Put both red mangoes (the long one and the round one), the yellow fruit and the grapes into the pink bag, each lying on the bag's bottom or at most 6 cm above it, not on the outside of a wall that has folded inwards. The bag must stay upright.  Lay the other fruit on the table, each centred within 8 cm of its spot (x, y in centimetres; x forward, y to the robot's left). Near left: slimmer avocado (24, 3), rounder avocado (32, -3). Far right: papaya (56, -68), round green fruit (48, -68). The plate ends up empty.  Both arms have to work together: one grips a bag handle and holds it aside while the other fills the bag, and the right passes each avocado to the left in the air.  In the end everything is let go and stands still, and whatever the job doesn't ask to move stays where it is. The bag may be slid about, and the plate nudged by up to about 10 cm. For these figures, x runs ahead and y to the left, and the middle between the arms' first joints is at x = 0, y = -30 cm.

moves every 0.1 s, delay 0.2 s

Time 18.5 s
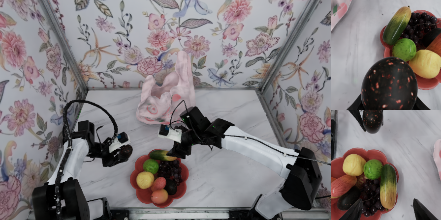C550 R503674342442580513514494599073 L455688339561577520536495407049

R502520497496504467500 L461511491487496524500
R503519496496505467500 L460511491487495524500
R504518495496505469500 L460511491487494523500
R508518494496505471500 L462510491488493521500
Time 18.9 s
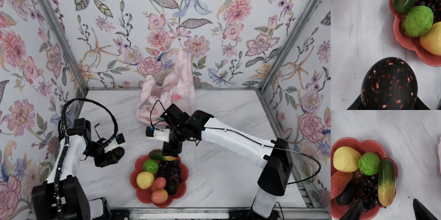C550 R498677344465593514514490599073 L444692338539591515541497409049

R511516493496504476500 L470507492489494516500
R511514493497504480500 L475504493491495514500
R510512493497503483500 L479503494492496511500
R507510494498502485500 L482502494493496510500
